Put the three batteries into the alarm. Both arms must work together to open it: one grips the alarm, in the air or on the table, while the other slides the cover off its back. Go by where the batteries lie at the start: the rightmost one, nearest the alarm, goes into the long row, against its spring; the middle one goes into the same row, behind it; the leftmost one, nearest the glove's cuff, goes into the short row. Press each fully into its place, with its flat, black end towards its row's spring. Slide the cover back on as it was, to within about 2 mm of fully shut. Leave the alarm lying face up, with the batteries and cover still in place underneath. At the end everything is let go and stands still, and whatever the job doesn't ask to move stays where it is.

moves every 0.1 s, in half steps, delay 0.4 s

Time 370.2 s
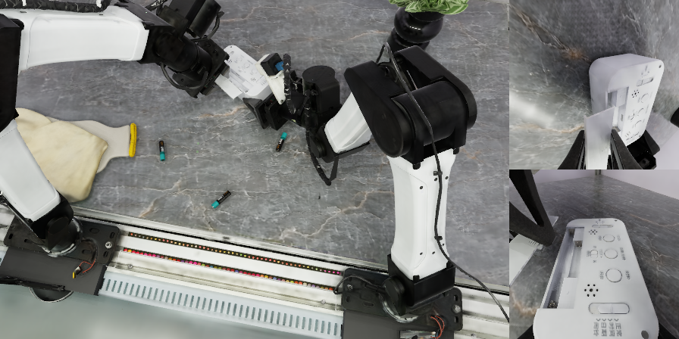C566 R499674375433536565569499572075 L481664374536588530566453559021

R512526497491504496490 L490502494
R512526497491504496490 L493506497
R512526497491504496490 L496504501
R512526497491504496490
R514526497491504496490
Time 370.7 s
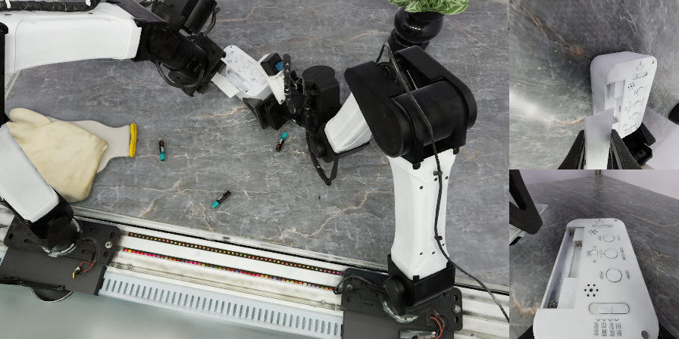C566 R499674375433536565569499572075 L480661372535588530566453559021

R512526497491504496490
R512526497491504496490
R510518500493504497490 L486506503506498499500
R509508502496506501490 L475512506510496498500
R507504503497506503490 L448532495506492501500
R505498503499506504490 L432544486501490504500
R502494502499506504490 L446554489495492507500
R500492500501506504490 L471558496492496510500
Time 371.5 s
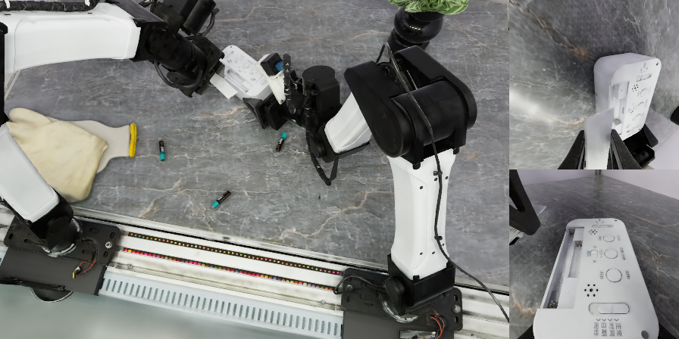C566 R499674375433536565569499572075 L478662372535589530566454560021

R500492500501506504490 L494552501492500510500
R500492502501504504490 L498556500490500510500
R500490500 L500546500492500510500
R500490500 L503530505497500507500
R500486500 L504516509
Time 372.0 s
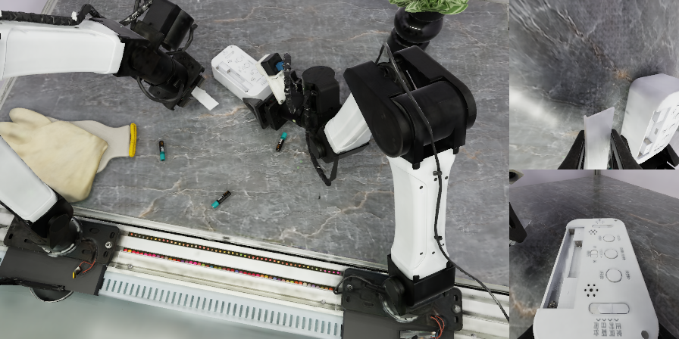C566 R499674375433536565570500572075 L468670370530591529564458564021

R500484500 L504510507
R500480502501502504517 L503510505500500502522
R500476502503502503517 L503512505500500502522
R508472490498500500516 L500514500499498504514
R520458488497502503500 L494520493495498507500
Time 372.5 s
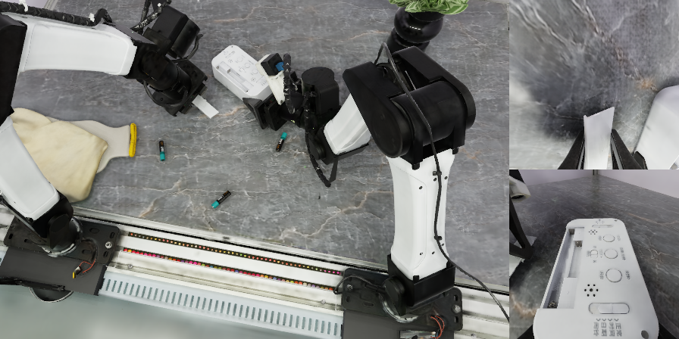C566 R499674375434535566571500571075 L468676369527593525566463566021

R540438477494506501500 L494520493495498507500
R558420477495514503500 L494518493495498505500
R583412478494526501500 L487510488497498505500
R602406488498536502500 L484500483497496505500
R615398493502546502500 L481478471495496505500
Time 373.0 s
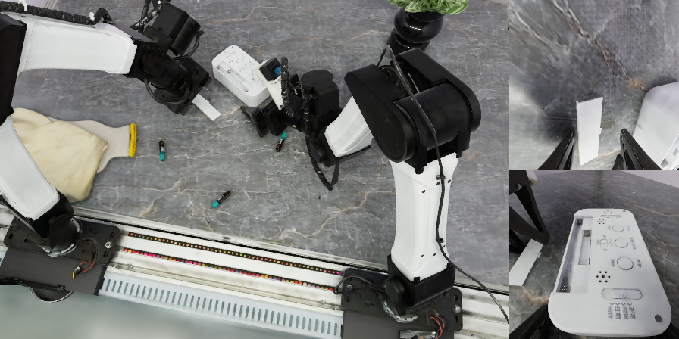C566 R499676370434541563570501572090 L469675370528592527565461565042

R622392496504550501500 L477456462493494508500
R624386498508552500500 L486424454494504511500
R627386499510554498500 L501396457498512511500
R628390497510554498500 L522398460496532519500
R630394494507554496500 L532412458492548530500
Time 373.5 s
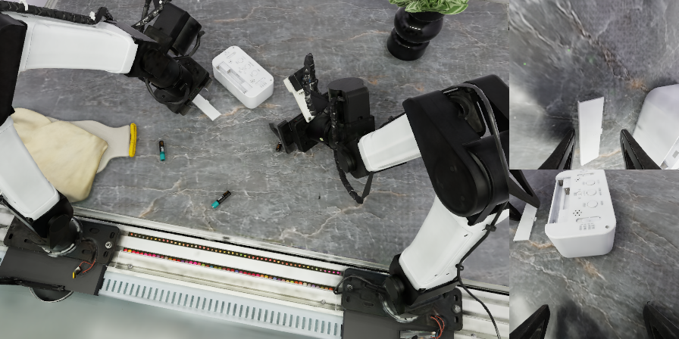C566 R515674358447557562579507561091 L469675370527592527565462565042

R629386499514552497500 L545440451487566542500
R626376505520550498500 L552466446480576549500
R607368522529544500500 L566486447482584547500
R590358538537536500500 L579490450484588538500
R555374545539524502500 L590494446488592521495
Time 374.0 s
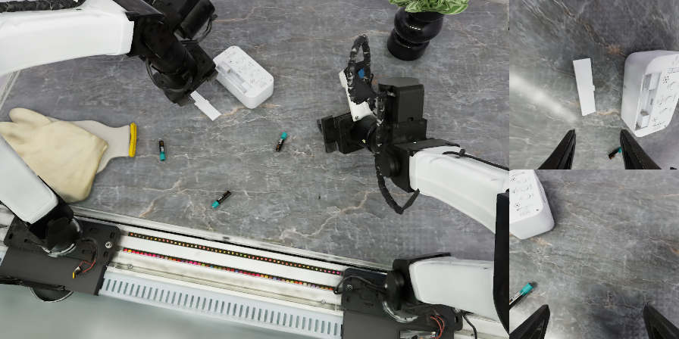C566 R539663350472566569594504534091 L472660364521595522575470558042

R533390546539514502500 L597498440492594510495
R516400546539508502500 L591508431490590502492
R515398550541508501500 L593514427489586496495
R515394552544508503500 L573530439487566497495
R514394554546508502500 L557542453486548501500
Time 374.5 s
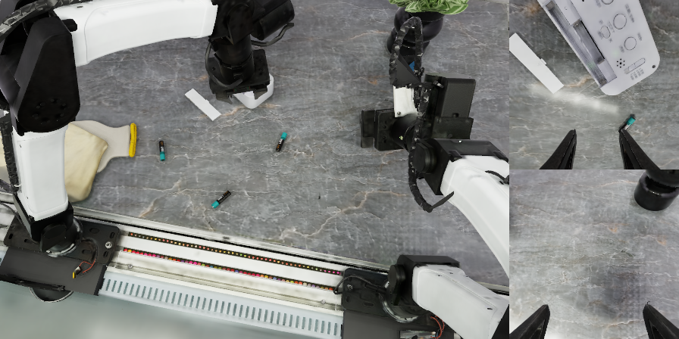C566 R558656345492571570600501510091 L494657357506599508600493507039

R511400553541506501500 L533544472486528503500
R507422543535504501500 L517538486489514505500
R505448534525502501500 L506516490490508502500
R505470521516502501500 L508496492493504497500
R501482514512500499500 L509484494495502495500
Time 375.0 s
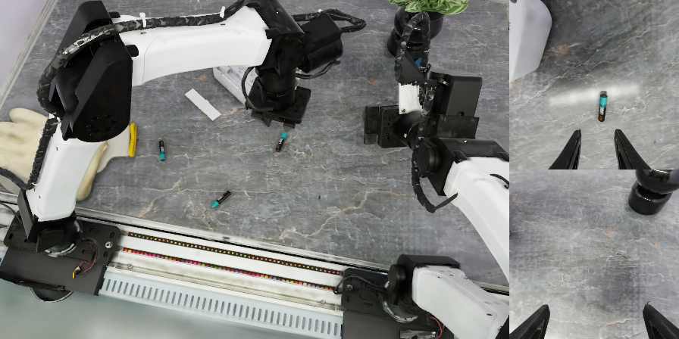C566 R560651346494568573600501507091 L510665346505600500593495464031

R500488510508500498500 L507484492495502495500
R499494504 L507484492495502495500
L505484493495502495500
R498504498 L505486495
R500504498 L502488498
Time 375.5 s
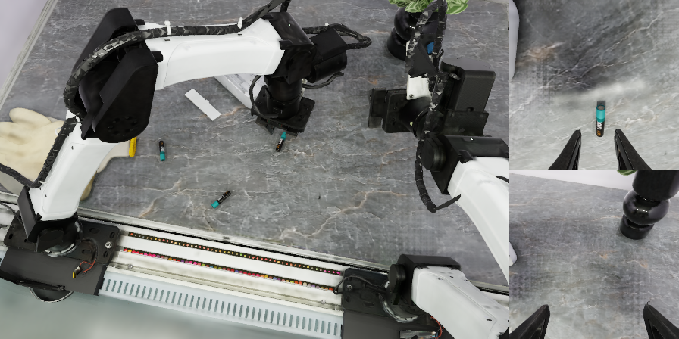C566 R561643351495559581600501506091 L511671345502600497592497460031

R500506498 L502490500
R500506498 L500492500
R500506498 L500492502
R502504498 L501492504
R500504498 L500492502
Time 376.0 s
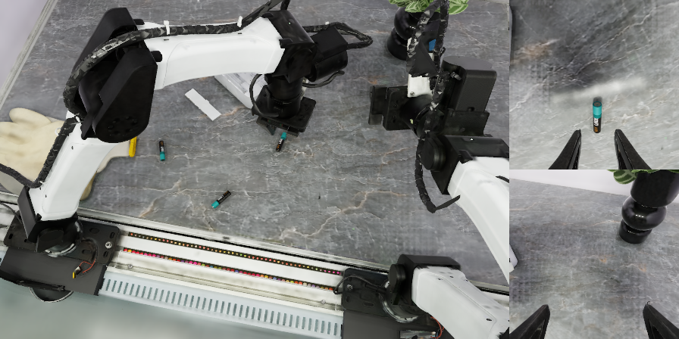C566 R561643351495557582600500506091 L511670344503600495591495459031

R499506496 L500492502
R499504496 L500492502
R500506498 L500492502
R500506498 L500492502
R500506498 L500494502
R500504498
R500504498
R500504498
R500504498
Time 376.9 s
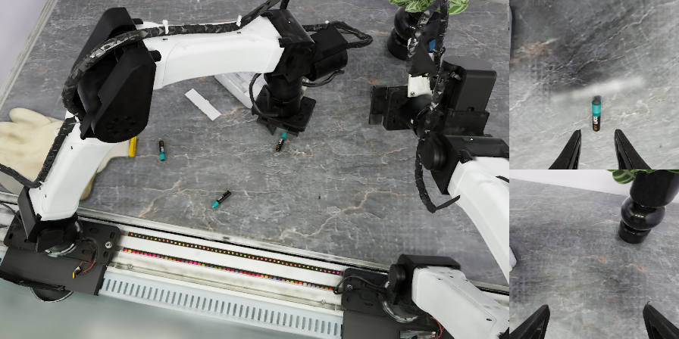C566 R561643351496557582600500505091 L511669344504600495591495459031

R500504498 L498510500499500504500
R500504498 L494520501498500509500
R500504498 L499532506496498511500
R500504498 L504548509495498513500
L500564508493498516500
L490574500492500518500
L485566495492500518500
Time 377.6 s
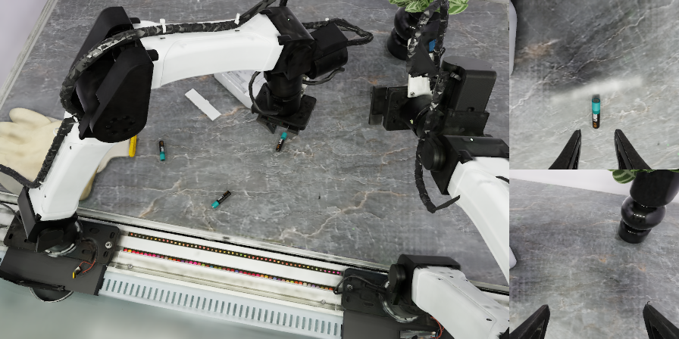C566 R561643351496557582600500505091 L512668345504600495591494459031

L489556496493500516500
L493550497495500513500
L493548497494500511500
L489546496494500511500
L489542496496500511500
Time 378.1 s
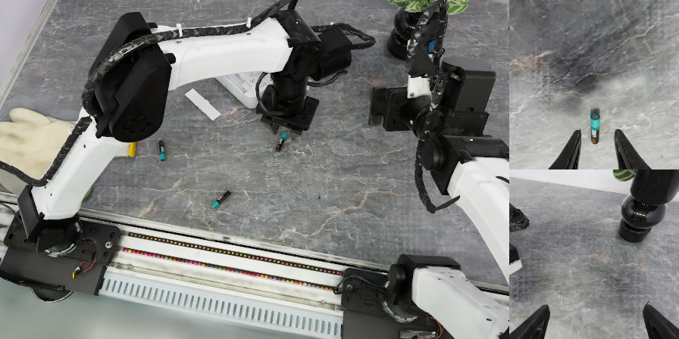C566 R561643351496558582600500505091 L513673346501600493591497460031

L491538496496500511469
L491538496496500511470
L491538496496500511489
L489540494496500511500
L489536494496500509500
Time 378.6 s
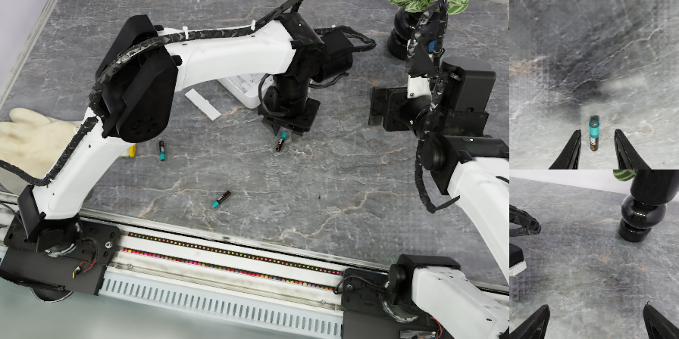C566 R561643351496558582600500505091 L513674346499600493592498460021

L489534494496500509500
L489534494498500509500
L489532494498500509500
L489532494497500507500
L489532494497500507500
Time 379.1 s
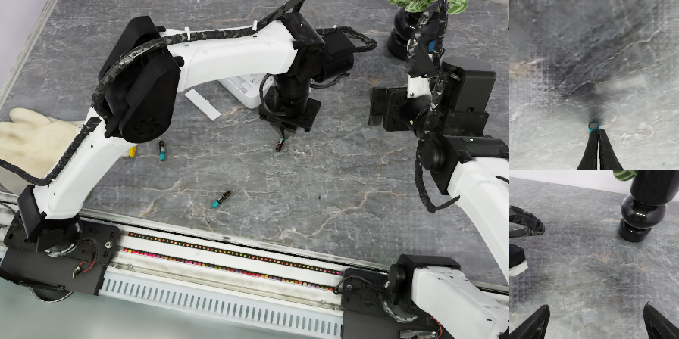C566 R561643351496558582600500505091 L513675347499600492592498460000

L491514496500500502500
L495496497503500495500
L491462498506496490500
L485428499512490487500
L472406510514470491500
L467384526520454489500
L461384556525430493500
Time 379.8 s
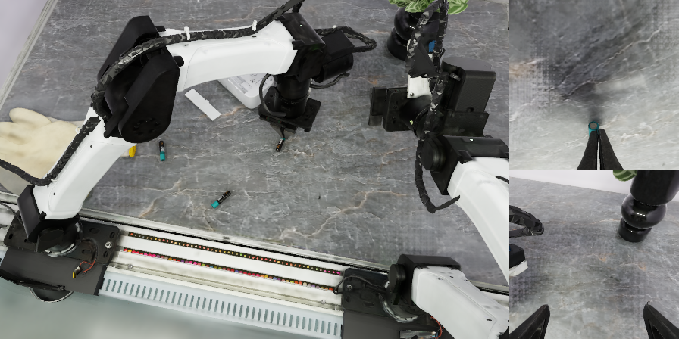C566 R561643351496558582600500505091 L513675347500600493592497460000

L447400575526414498500
L440424591527402500500
L442434599533398499500
L441436597538396496500
L441438595544396495500
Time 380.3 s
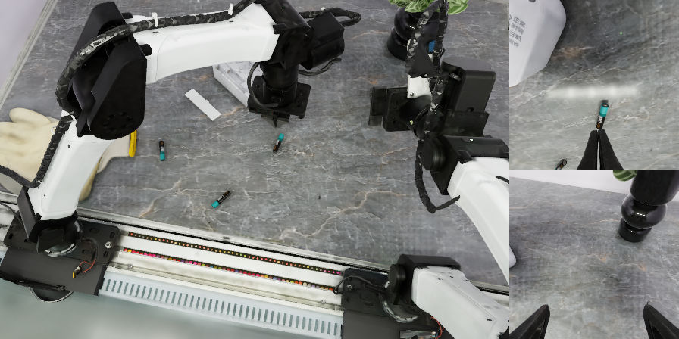C566 R561643351496558582600500505091 L508664350501600499598499481000

L439444585544406495500
L437448577542414495500
L447464559532434497500
L460480543524452499500
L477490527516472501500
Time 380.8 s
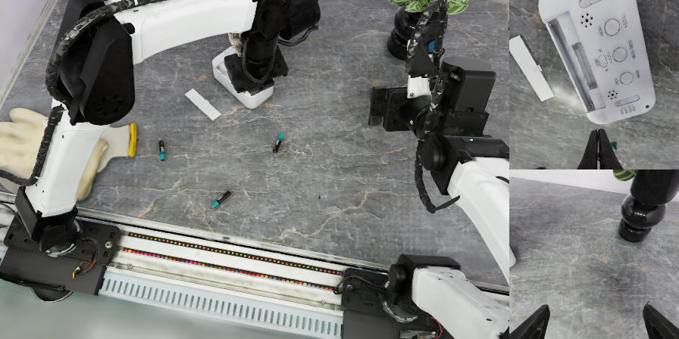C566 R561643351496558582600500505091 L496662367491599513591503540000

L489500515511484502500
L494500510506492501500
L495498507506494501500
L495494507506496501500
L495490507506496499500
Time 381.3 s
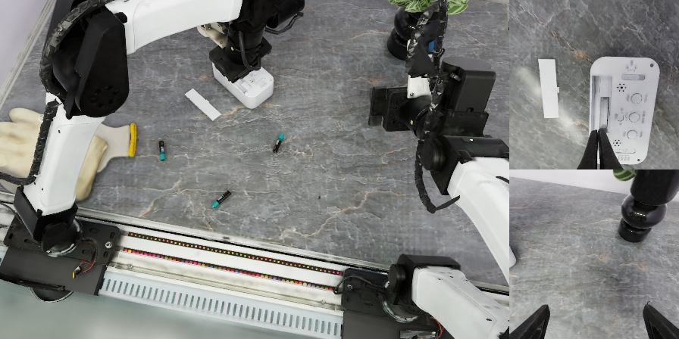C566 R561643351496558582600500505091 L488661375483596521574498568000

L495488507506498501500
L495488507506498501500
L495490505
L497490505
L497490503
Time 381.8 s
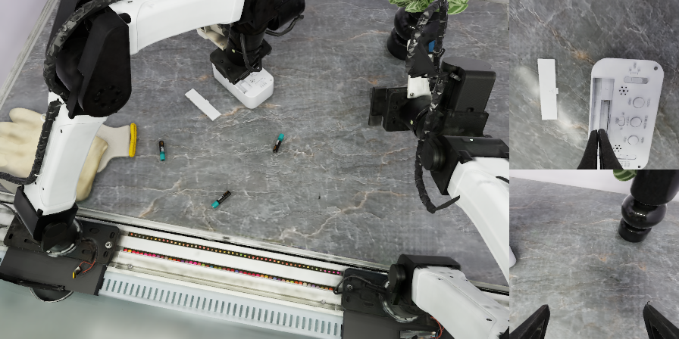C566 R561643351496558582600500505091 L488662375482596521572498570000

L498490500
L500490500
L500490500
L502488502
L502488502
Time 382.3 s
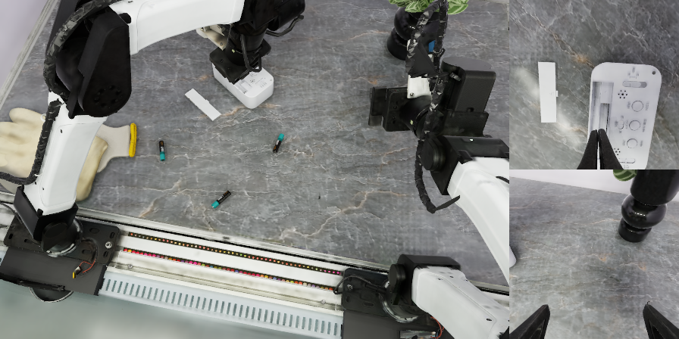C566 R561643351496558582600500505091 L487662376481596522571498570000

L517478482495514497500
L531468463487528497500
L549464442478556494500
L564462427469580490500
L572468419468598486500
L575474422468606482500
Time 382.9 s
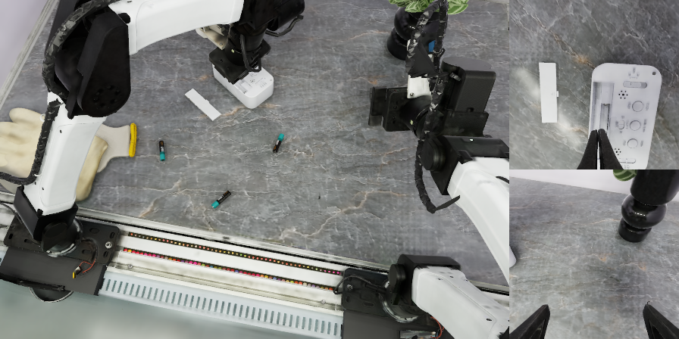C566 R561643351496558582600500505091 L487662376481596523572498569000

L580486423471610482514
L587498422477614478510
L588512413479610480520
L584520406482604481511
L565540414481582490514
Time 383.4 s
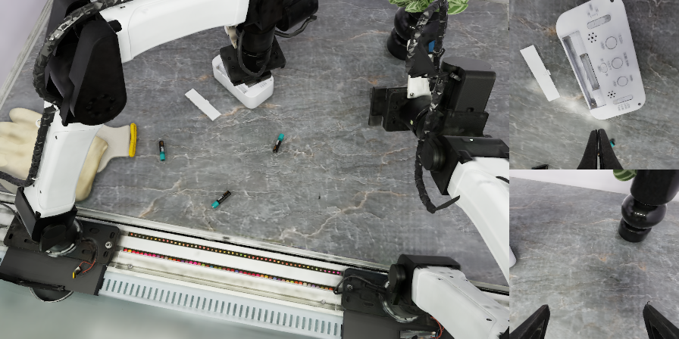C566 R561643351496558582600500505091 L496656365494599514595501530002

L550554430483564496508
L535564455484540501500
L523578473485524507500
L515572482486514509500
L515552486489510505500
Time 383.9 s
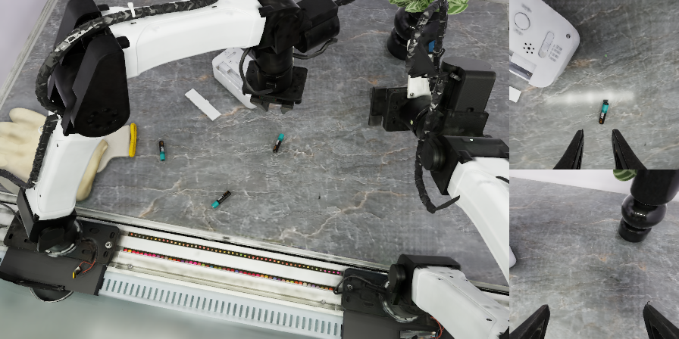C566 R561643351496558582600500505091 L508658351506600503596495473028

L518528488492508500500
L518518490493506497500
L518516488493506497500
L518518488493506497500
L516518488493506497500
